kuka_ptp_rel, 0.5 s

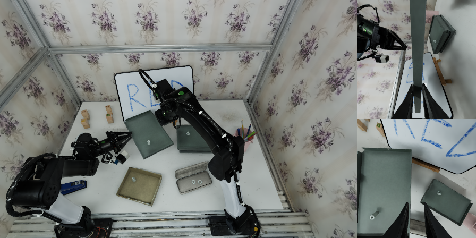R joints 36 119 128 -73 4 5, 386 -20 240, 40 23 -88, 52 -85 1, 26. L joints -4 91 27 64 57 89, 339 142 187, 49 -87 -1, -2 0 -100, 13. Camera -146 -66 863, 65 -2 -76, -2 -100 0

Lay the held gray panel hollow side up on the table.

R: PTP_REL {A1 1.60, A2 1.71, A3 0.95, A4 1.10, A5 0.44, A6 1.43}
R: GRIP(26.4)
L: PTP_REL {A1 0.00, A2 0.00, A3 -0.06, A4 0.00, A5 0.00, A6 0.00}
L: GRIP(0.0)
